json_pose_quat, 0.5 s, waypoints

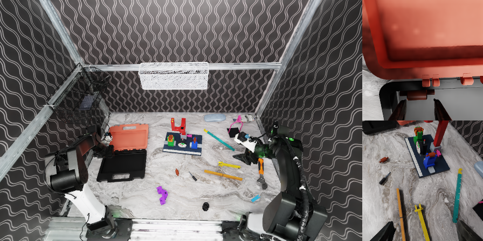R 300 -287 224, 41 65 -64, 89 -44 12, 74. L 361 419 41, 20 0 -98, 6 -100 1, 35. Camera -82 -44 870, 66 4 -75, 3 -100 -3
{"right": {"position": [0.300, -0.287, 0.224], "rotation": [0.174, -0.755, -0.500, -0.386], "gripper": 0.074}, "left": {"position": [0.361, 0.419, 0.041], "rotation": [0.001, 0.994, 0.032, 0.101], "gripper": 0.035}}

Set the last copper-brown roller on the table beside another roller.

{"right": {"position": [0.299, -0.286, 0.224], "rotation": [0.175, -0.756, -0.499, -0.385]}, "left": {"position": [0.365, 0.422, 0.030], "rotation": [-0.003, 0.994, 0.024, 0.110]}}
